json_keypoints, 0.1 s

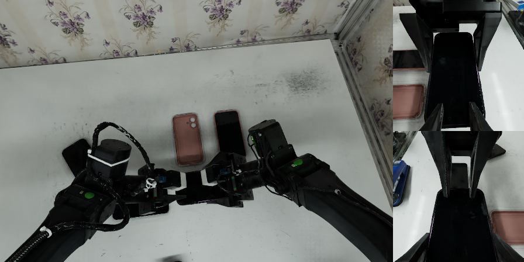R 296 -61 102, 2 82 -57, 100 0 3, 75. L 294 12 109, -1 -84 -54, -100 3 -2, 33. Camera 174 -15 761, 37 -5 -93, -13 -99 0
{"right": {"points": [293.6, -159.6, 170.2, 248.5, -60.9, 100.4, 343.1, -60.9, 103.5]}, "left": {"points": [295.7, 112.7, 173.9, 267.7, 12.6, 108.4, 320.3, 11.1, 109.4]}}

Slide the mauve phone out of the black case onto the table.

{"right": {"points": [295.1, -162.0, 164.3, 260.6, -66.0, 90.5, 336.7, -67.0, 93.0]}, "left": {"points": [295.2, 111.1, 188.8, 268.5, 12.7, 119.7, 324.3, 12.6, 120.8]}}
